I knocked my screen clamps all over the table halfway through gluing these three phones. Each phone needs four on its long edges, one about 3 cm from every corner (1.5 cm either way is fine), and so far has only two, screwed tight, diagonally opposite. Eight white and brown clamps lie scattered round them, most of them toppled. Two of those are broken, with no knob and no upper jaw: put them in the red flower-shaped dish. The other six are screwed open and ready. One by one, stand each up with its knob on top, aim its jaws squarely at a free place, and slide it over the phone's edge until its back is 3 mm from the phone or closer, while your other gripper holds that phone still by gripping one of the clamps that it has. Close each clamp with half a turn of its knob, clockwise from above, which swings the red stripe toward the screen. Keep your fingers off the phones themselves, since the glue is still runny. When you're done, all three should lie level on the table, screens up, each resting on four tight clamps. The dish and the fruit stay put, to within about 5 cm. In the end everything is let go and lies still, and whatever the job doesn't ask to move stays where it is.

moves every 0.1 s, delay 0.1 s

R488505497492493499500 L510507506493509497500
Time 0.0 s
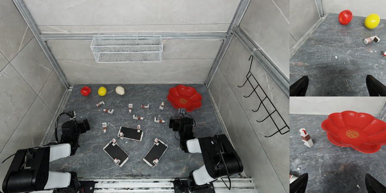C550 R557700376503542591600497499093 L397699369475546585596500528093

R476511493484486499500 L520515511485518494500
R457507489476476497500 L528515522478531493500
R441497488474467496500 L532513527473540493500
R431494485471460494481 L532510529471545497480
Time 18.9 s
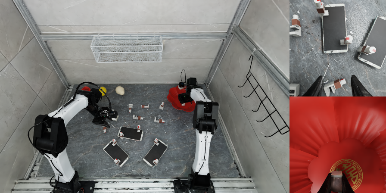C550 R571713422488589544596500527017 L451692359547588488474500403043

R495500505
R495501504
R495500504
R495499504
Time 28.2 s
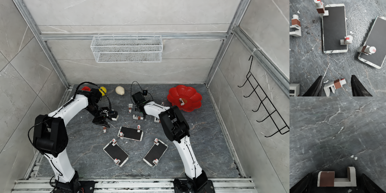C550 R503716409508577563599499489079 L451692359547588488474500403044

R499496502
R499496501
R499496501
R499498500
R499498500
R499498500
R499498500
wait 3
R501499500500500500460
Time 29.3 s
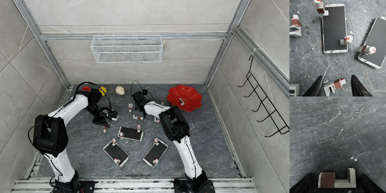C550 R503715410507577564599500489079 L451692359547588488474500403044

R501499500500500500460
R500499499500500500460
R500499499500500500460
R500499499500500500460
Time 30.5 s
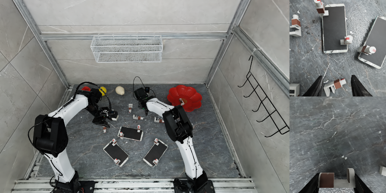C550 R511703411507578562599501487054 L451692359547588488474500403044

R584451514502509497490
R585483512497515494490
R582507510494521493490
R581513511495526494490
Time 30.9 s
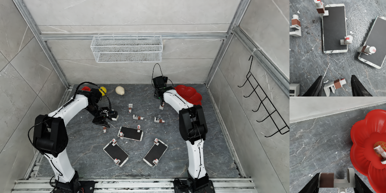C550 R540690417519577561596500471054 L451692359547588488474500403044

R582518513496530495490
R581528515498532498490
R582533516499533499490
R572538520504527501490
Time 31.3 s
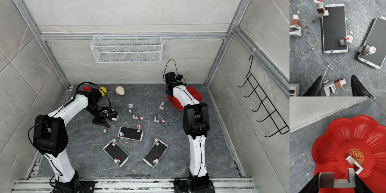C550 R565694423537577552583498445054 L451692359547588488474500403044

R560540524507522502490
R534544514505513501490
R515545508503507500490
R500535502502503500490
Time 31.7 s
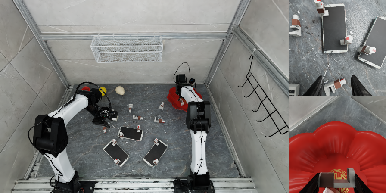C550 R581706427544577547572501431054 L451692359547588488474500403044

R496528499500502499490
R496522499
R496519498
R497518498
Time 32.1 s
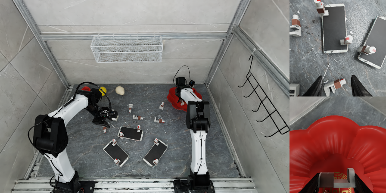C550 R581709427544576547572502430054 L451692359547588488474500403044

R497518497
R498517497
R498517497
R498517497
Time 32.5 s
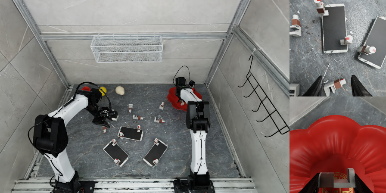C550 R581709427544576547571502430054 L451692359547588488474500403044

R498515497497501499490
R499511498
R500505499
hold
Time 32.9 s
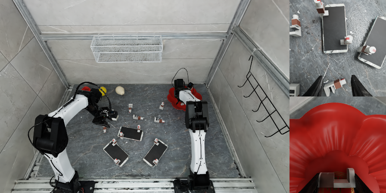C550 R580714426545577546571500430054 L451692359547588488474500403044

hold
hold
R500499500500500500527
R500500500500500500527
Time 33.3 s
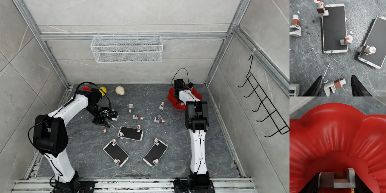C550 R580714426545577546571500430055 L451692359547588488474500403044

R500493497499500500524 L511495502508499496500
R499486494 L522489504516497491500
R492466493501498503500 L540487493520491486500
R485446495504496505500 L556481485524486482500
